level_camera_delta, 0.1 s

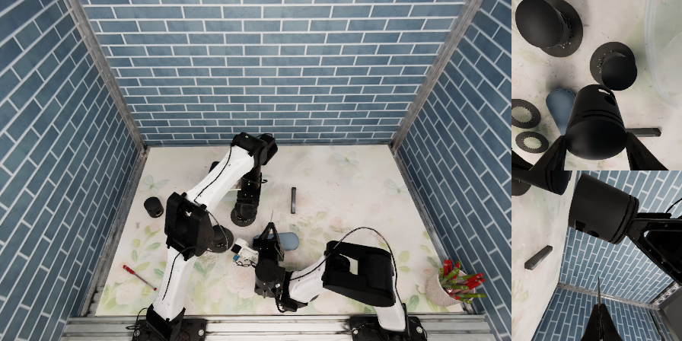R 44 743 389, 12 1 99, -34 -94 5, 2. L -23 725 475, -5 100 0, 10 0 100, 56. Camera 889, 0 77 64, 100 0 0

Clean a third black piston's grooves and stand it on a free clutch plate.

R451502488501481502498 L513502495498501495459
